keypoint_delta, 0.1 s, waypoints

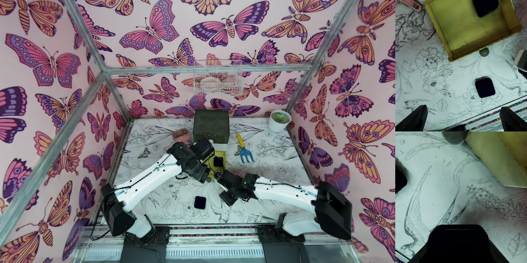R 136 837 267, -17 97 18, 73 0 68, 58. L -26 686 326, 6 96 26, 87 8 -49, 82. Camera 898, -1 78 63, 100 2 0

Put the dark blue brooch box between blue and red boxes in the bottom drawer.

R479490528536503513468503466 L491526469519492513490511471
